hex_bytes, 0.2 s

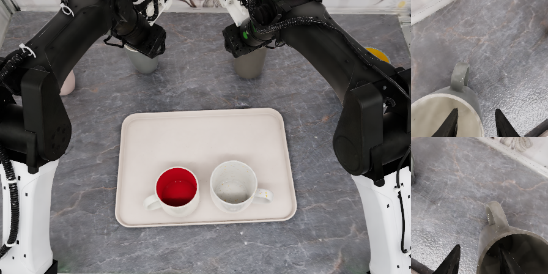R 66 606 543, -28 84 46, 85 0 52, 44. L -130 620 547, 24 90 36, 84 0 -55, 43. Camera 714, -1 90 44, 100 1 0

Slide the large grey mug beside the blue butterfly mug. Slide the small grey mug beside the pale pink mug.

7FF7F68028067FA8008A98078037FD8008008008BD
